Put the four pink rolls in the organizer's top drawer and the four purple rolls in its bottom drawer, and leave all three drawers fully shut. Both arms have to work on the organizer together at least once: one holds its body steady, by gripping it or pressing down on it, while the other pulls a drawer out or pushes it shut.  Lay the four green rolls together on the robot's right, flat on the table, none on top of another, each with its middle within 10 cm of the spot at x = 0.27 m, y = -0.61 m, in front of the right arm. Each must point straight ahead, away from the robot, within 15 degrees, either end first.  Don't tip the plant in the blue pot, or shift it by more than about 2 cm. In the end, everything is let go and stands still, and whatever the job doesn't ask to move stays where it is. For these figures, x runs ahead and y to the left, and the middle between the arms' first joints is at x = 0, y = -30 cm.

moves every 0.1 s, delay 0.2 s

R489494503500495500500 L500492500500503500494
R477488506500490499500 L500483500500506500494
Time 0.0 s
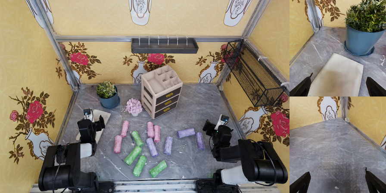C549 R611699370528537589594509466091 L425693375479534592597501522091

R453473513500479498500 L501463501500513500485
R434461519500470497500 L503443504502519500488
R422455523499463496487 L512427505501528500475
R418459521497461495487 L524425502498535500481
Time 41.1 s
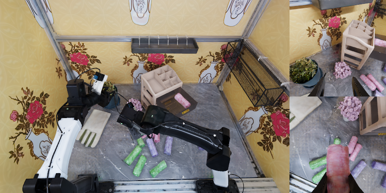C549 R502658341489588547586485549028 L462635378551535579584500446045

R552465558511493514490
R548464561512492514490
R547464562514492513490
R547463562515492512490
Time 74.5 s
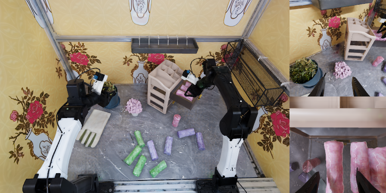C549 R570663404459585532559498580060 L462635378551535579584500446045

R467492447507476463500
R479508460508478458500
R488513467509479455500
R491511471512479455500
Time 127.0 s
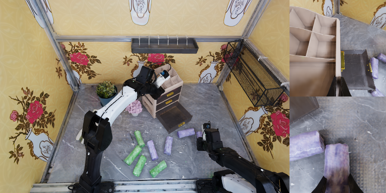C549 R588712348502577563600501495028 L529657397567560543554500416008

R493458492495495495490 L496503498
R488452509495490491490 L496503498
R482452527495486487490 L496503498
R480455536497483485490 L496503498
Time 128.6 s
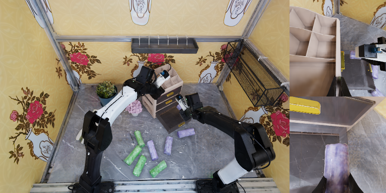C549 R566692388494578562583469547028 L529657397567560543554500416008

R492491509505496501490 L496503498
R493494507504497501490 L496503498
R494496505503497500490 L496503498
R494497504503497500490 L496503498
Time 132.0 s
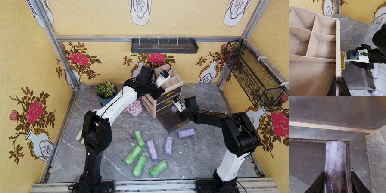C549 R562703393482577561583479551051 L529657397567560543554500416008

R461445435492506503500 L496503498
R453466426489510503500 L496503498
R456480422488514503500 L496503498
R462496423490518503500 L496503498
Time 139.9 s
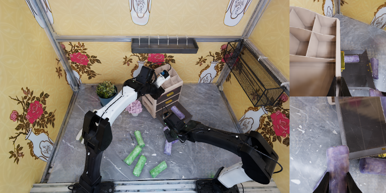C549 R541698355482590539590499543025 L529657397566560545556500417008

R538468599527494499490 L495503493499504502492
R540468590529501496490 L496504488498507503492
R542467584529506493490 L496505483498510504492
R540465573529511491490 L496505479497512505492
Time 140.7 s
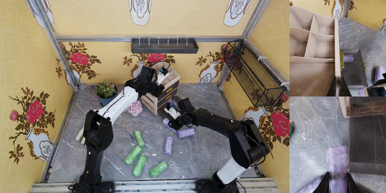C549 R544702369460587530575512565025 L529657402564557552564500423009

R535456567529519492490 L496506476497513506492
R535456567529519492490 L497506476497513506492
R535456567529519492490 L496506476497513506492
R535456567529519492490 L496506476497513506492
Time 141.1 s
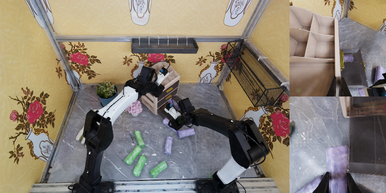C549 R544702369460587530574511566025 L529657402564557552564500423009

R535456567529519492490 L496506476497513506492
R535456567529519492490 L497506476497513506492
R535456567529519492490 L497506476497513506492
R535456567529519492490 L496506476497513506492
R500500500500500500490 L496506476497513506492
L496505476497513506492
R502498503 L496506477497513506492
R501489513507502500490 L496505478497510506493
R499481522511502501490 L494505482496507505492
R499480525513503501490 L493505484496504505492
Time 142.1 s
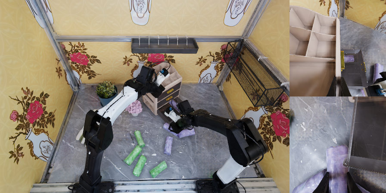C549 R545706364461590520573517566026 L530657401567557548558501419008

R499480526513503500490 L493505484495504505493
R500480525513503500490 L493506484495503505493
R500480525513503500490 L493505484495503505493
R499480519513503500490 L493505484495504505493
R498479512512503500490 L493505484495504505492
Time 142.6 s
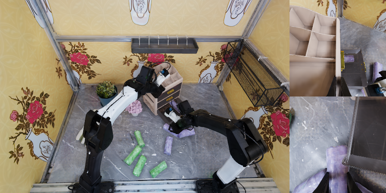C549 R545706363460590519573518566025 L530657400567557547557502418008

R499481504510503500490 L493505484495503505493
R500488496507503500490 L493505484495503505492
R502494490504503500490 L493505484495504505492
R498498482501502501490 L493505485495503505492
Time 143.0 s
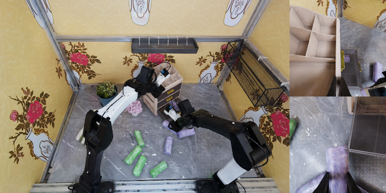C549 R544701366461587529574511567026 L530657400567557547556502417008

R494498478500500502490 L492505487495501504492
R492497477500499503490 L492505489495500504493
R491495477501499503490 L492505489495500504493
R491494478501499503490 L492505489495500504493
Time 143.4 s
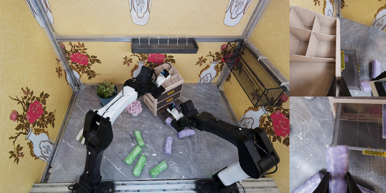C549 R548697367466585541579502561026 L530657399568558545554502416008

R491494479502499503490 L492505489495499504493
R492494480502499503490 L492505490495499504493
R493494481503500502490 L492505490495499504493
R493493483504500502490 L492505490495499504493
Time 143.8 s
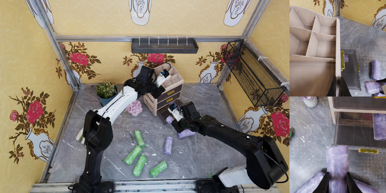C549 R548691365468581549581497558026 L530657399568558545554502416008

R494489488507501502490 L492505490495499504493
R495486493509502501490 L492505490495499504493
R496484497510503501490 L492505490495499504493
R496484499510502501490 L492505490495499504493
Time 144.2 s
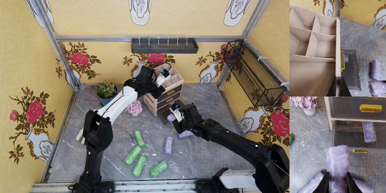C549 R548685364471574560584490553026 L530657399568558545554502416008

R495494496505500501490 L492505490495499504493
R493503493 L492505490495499504493
R490511490497496501490 L492505490495499504492
R489513488496494502490 L492505490495499504492
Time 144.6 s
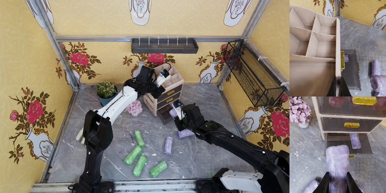C549 R550677367476565572587482545026 L530657399568558545554502416008

R488514488495494502490 L492505490495499504493
R490512489495494502490 L492505490495499504493
R491506493497495502490 L492505490495499504493
R494504495497497501490 L492505490495499504493
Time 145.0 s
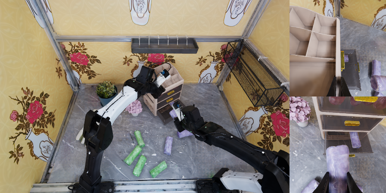C549 R550679366476566572587482546026 L530657399568558545554502416008

R496503497 L492505490495499504492
R498502498 L492505490495499504492
R500502499 L492505490495499504493
R501502500 L492505490495499504493
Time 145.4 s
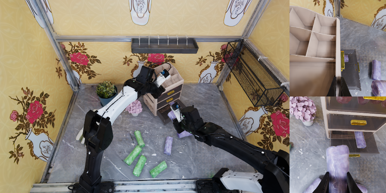C549 R547680364473566569586484549026 L530657399568558545554502416008

R501502500 L492505490495499504493
R501502500 L492505490495499504493
R501502500 L492505490495499504493
L492505490495499504493
L492505490495499504492
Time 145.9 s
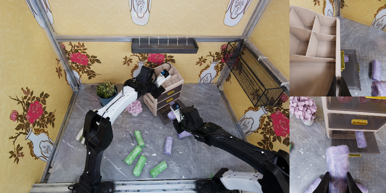C549 R547680364473567569586484549026 L530657399568558545554502416008

L492505490495499504493
R500498501 L492505490495499504493
R500498501 L492505490495499504492
R501499502498500500490 L491501489495499504493
R502501503495500500490 L490498488495499504493
R503502504493500499490 L489496487496499503492
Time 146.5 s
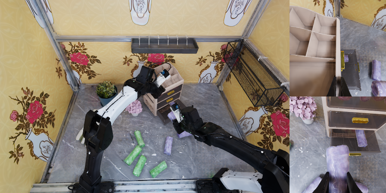C549 R548681364473568568586484549026 L530657399568558545554502416008

R503502505492500499490 L489494488496499503492
R505503504492500499490 L489494488497499502492
R505503503491500499490 L488493488497499502492
R506504502491500499490 L487493488
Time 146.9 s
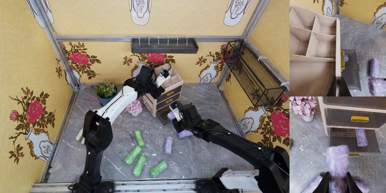C549 R547682365474573564585486551026 L529657398568560544553501415008

R505504502491500499490 L488493488
R505504501491500498490 L488493488
R505505501491499498490 L488493489
R505504501492499498490 L488492490
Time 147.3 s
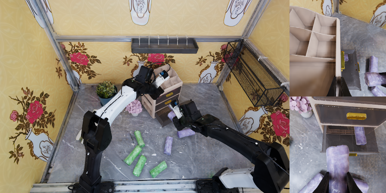C549 R548683366475578557585490551025 L528657396567561542553501415008

R506505501492499498490 L488492491
R506504500492499498490 L489492493
R505504501492499498490 L490492495
R506504501492499499490 L491492496
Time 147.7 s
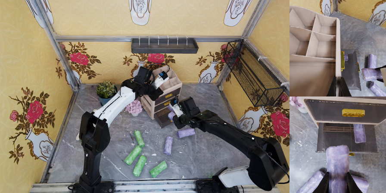C549 R549684367476583551585493551026 L527657394567561542552501415008

R505504501492499499490 L491492496
R506505500491499498490 L492494497
R505504500492499498490 L493496497
R505504500492499498490 L494499498
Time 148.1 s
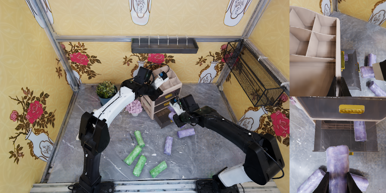C549 R550685368478586545586495551025 L527657394567561541552501415008

R506505499492499498490 L494501499
R506505499492499498490 L496502500
R506504499492499499490 L498502501
R505503498494498499490 L500502502
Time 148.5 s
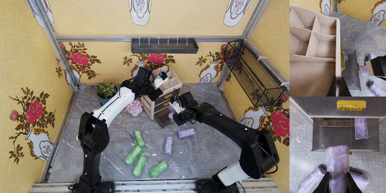C549 R550686369479590539586497551025 L527657394567561542552501415008

R504502498496498499490 L501502503
R503502497497498499490 L501502503
R503501498 L501502503
R503500498 L500502503
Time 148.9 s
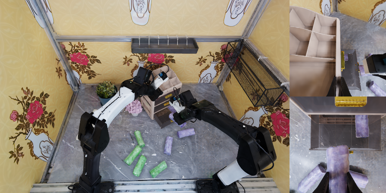C549 R551686369480591535586499552025 L527657394567561542552501415008

R503500499 L500502503
R502500499 L500502503
L501502503
L501502503
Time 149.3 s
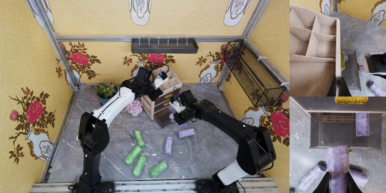C549 R552687368480592534585499553025 L527657394567561541552501415008

L500502503
L500502503
L500502503
L501502503
L501502503
L500502503
R499500502 L500500504
R499501503 L501497505
R498502503 L501495505
R498502503499501500490 L501492506
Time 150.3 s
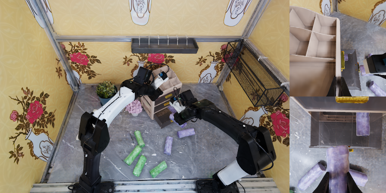C549 R552687368480592533585499553025 L527657394567561541552501415008

R497501504 L500492507501497499492
R497501504 L500492509501496499492
R498502502 L501492510501496499492
R498502501 L501492512502495499492
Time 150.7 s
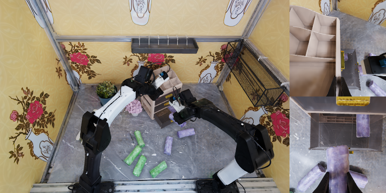C549 R551687370480592533585500553025 L527657394567563540552500414008

R497502502499501500490 L501492511502495499492
R497501503 L500492509502495498492
R497501503 L500494509502495498492
R497502502499502499490 L500497509502495498492
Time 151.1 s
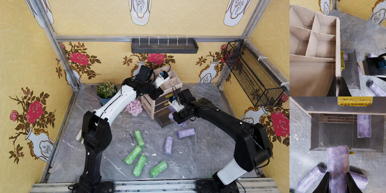C549 R551687370480593532585500553026 L528657395566563540552500414008

R497503501 L499499509502495498492
R497503501 L499502508502495499492
R499503501 L499503508502495499492
R498502502 L499503508501495499492
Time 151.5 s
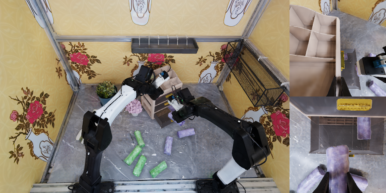C549 R550688372480593532585500552025 L528657395567563540552500414008

R498502502499502499490 L499503508501495499492
R498503502 L499502508501495499492
R498506502 L499503508501495499492
R498509501 L499503508501495499492
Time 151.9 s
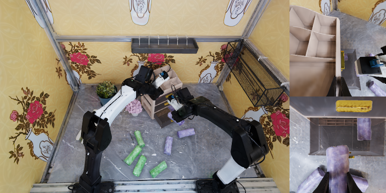C549 R550688373481593532586500552025 L528657395567563540552500414008

R498512502 L499503508501495499492
R498513502 L499503508501495500493
R497515502 L499503508501495500492
R498517501 L499503508501495500493
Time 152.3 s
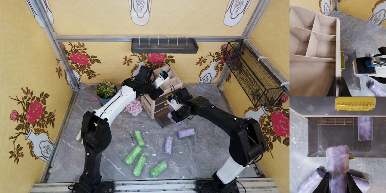C549 R549690373481593530586501551025 L528657395567562541552500414008

R499516499 L499503508501495500493
R499513498 L499502508501495499492
R501510494 L499503508501495499492
R504508491 L499503508500495500492
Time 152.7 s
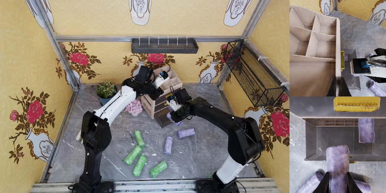C549 R549692374481593531586501551026 L528657395567562541552500414008

R506508487 L499503508500495500492
R507504486 L499503508501495500492
R508502483 L499502509501495499492
R510503482 L499502509501495499492
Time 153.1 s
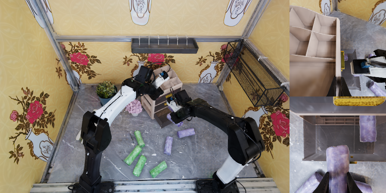C549 R549694374481593531586501551025 L528657395567562541552500414008

R510503482 L499503508500495500492
R510504481 L499503508501495500492
R510505480 L499502508501495500492
R511505480 L499502508501495500492
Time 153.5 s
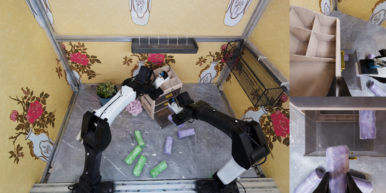C549 R551693371480593532586500551025 L528657395567562541552500414008

R511505480 L499502508500495500492
R511506480498500498490 L499503508500495500492
R511506480498500498490 L499502508501495500492
R511506480498500498490 L500502509501495499492
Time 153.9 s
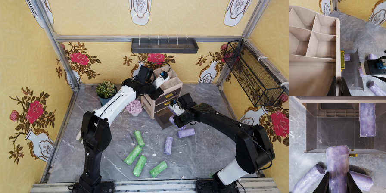C549 R552693367480592533586500551025 L528657395567562541552500414008

R511507481498500498490 L500502509501495499492
R511507481498500498490 L499502508501495500492
R509506485498500498490 L499503508501495500492
R507503489 L499503508501495500492
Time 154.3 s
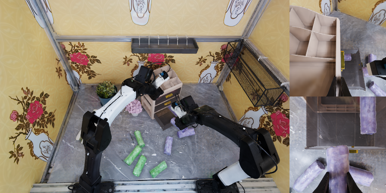C549 R554693364480593532586500551026 L528657395567562541552500414008

R505501492 L499503508500495500492
R505501493 L499503508500495500492
R505498493502500500490 L499502508501495500492
R505494494504500502490 L499502509501495499492
R504490496507500503490 L499502509501495499492
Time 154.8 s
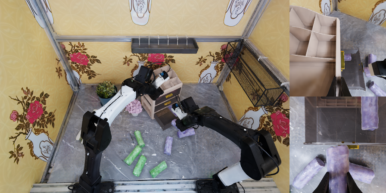C549 R555694362481593531586501551025 L528657395567562541552500414008

R502488500508500504490 L499503508500495500492
R499487502509500505490 L499503508501495500492
R499488504510500505490 L499503508501495500492
R498487505511500506490 L499502508501495500492
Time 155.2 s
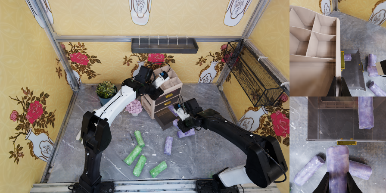C549 R557691361479591536586500551026 L528657395567562541552500414008

R498487506511500507490 L499502508501495500492
R496488515513499506490 L499503508500495500492
R494489523514499504490 L499502508500495500492
R492493528515499502490 L499502508501495500492
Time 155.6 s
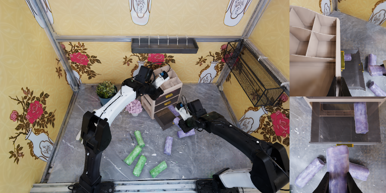C549 R557687362475586544586500551025 L528657395567562541552500414008

R492496531515499501490 L499502509501495499492
R493501530511500500490 L500501509501495499492
R494504528508500499490 L499503508501495500492
R495504527506501499490 L499503508501495500492
